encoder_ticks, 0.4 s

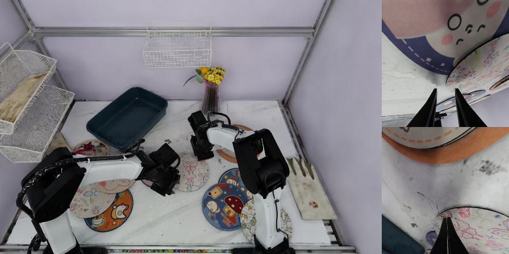R joints 26 116 80 -36 0 99, 391 -103 32, 26 13 -96, -91 -30 -28, 0. L joints -49 106 62 -27 8 -108, 243 -6 28, 11 -35 -93, 83 -48 27, 30. Camera -129 -74 824, 64 1 -76, 0 -100 0
2348,3369,2953,1633,2046,3170,0,1496,3250,2758,1737,2140,825,30

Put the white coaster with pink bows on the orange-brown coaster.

2354,3389,2933,1648,2041,3183,0,1495,3273,2745,1775,2136,824,30
